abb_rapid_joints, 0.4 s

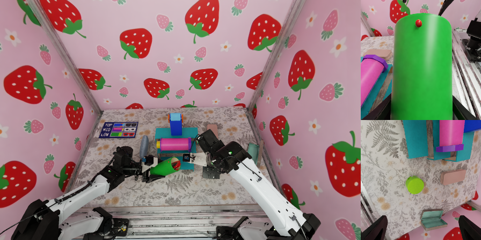R joints 40 78 86 -76 13 -53, 244 -153 253, 41 6 -91, 91 -3 41, 95. L joints -25 67 32 6 52 29, 221 58 185, 16 -94 -30, -99 -14 -8, 66. Camera -77 -64 900, 64 6 -76, 7 -100 -2
T_ROB_R: MoveAbsJ [40.0,78.2,85.5,-76.1,12.9,-52.6], vmax, fine, tool0;
T_ROB_R: g_MoveTo 95.5;
T_ROB_L: MoveAbsJ [-25.2,67.3,31.5,6.4,51.6,29.3], vmax, fine, tool0;
T_ROB_L: g_MoveTo 65.6;

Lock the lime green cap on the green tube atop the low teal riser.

T_ROB_R: MoveAbsJ [14.3,85.1,70.1,-59.4,-8.3,-49.5], vmax, fine, tool0;
T_ROB_R: g_MoveTo 96.2;
T_ROB_L: MoveAbsJ [-25.2,67.3,31.5,6.5,51.6,29.3], vmax, fine, tool0;
T_ROB_L: g_MoveTo 24.2;
